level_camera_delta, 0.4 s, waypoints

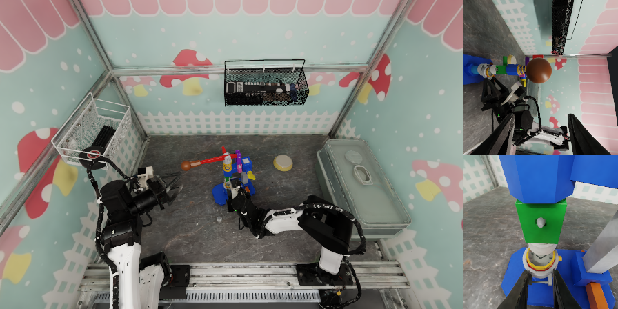R 0 787 430, -37 35 86, 92 1 40, 26. L -176 569 343, 73 12 68, 12 -99 5, 60. Camera 883, 0 78 63, 100 0 0

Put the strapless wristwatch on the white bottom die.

R498498507501501501494 L500500500500500500501
